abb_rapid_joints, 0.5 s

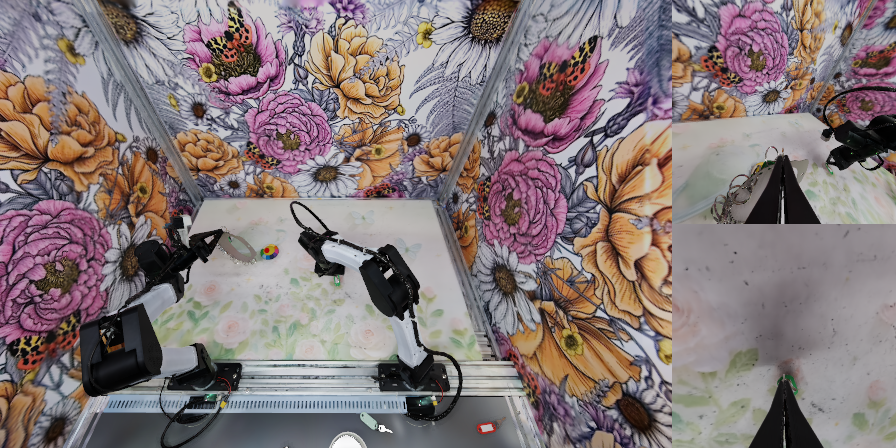R joints 42 118 86 -55 17 49, 332 -73 45, 26 -17 -95, -16 -98 13, 1. L joints 23 76 31 44 62 -21, 351 289 241, 77 -64 -1, -59 -72 37, 2. Camera -149 -83 875, 65 1 -76, 0 -100 0
T_ROB_R: MoveAbsJ [41.6,117.6,86.5,-54.6,17.0,49.2], vmax, fine, tool0;
T_ROB_R: g_MoveTo 1.5;
T_ROB_L: MoveAbsJ [22.7,75.7,30.5,43.9,62.5,-20.8], vmax, fine, tool0;
T_ROB_L: g_MoveTo 1.8;

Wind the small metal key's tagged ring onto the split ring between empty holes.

T_ROB_R: MoveAbsJ [42.5,110.6,82.1,-49.6,20.0,45.4], vmax, fine, tool0;
T_ROB_R: g_MoveTo 0.0;
T_ROB_L: g_MoveTo 0.0;
